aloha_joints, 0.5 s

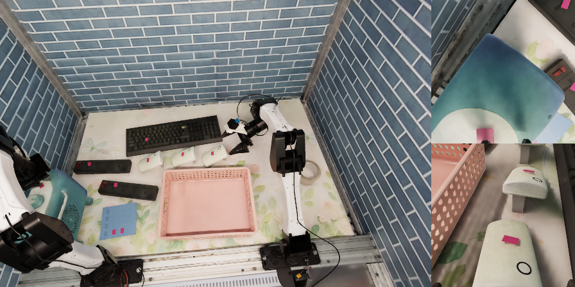R joints 3 143 126 -89 -58 -109, 426 -136 99, -21 84 -50, 97 23 -1, 87. L joints 34 90 100 -88 0 -3, 246 471 244, 16 11 -98, 61 -79 1, 23. Camera -119 -46 904, 57 -4 -82, -9 -100 -1
[0.596, 1.567, 1.743, -1.544, 0.006, -0.058, 0.25, 0.058, 2.500, 2.202, -1.557, -1.013, -1.906, 0.95]

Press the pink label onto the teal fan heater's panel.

[0.597, 1.569, 1.688, -1.533, 0.005, -0.060, 0.26, 0.058, 2.500, 2.202, -1.557, -1.013, -1.906, 0.96]
